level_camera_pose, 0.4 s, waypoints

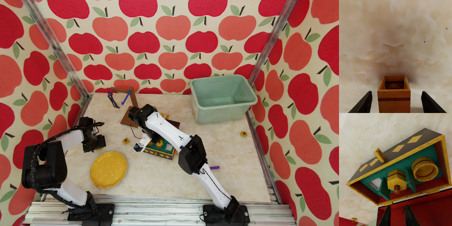R -73 758 410, 18 98 13, -68 3 73, 21. L -422 859 417, -7 97 22, 95 0 32, 67. Camera 885, -1 79 61, 100 1 0
R482690353518598513432503573021 L394715354493597522595500532067

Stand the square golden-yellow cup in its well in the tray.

R482690353518598512433503574021 L393711357480580556594499535068
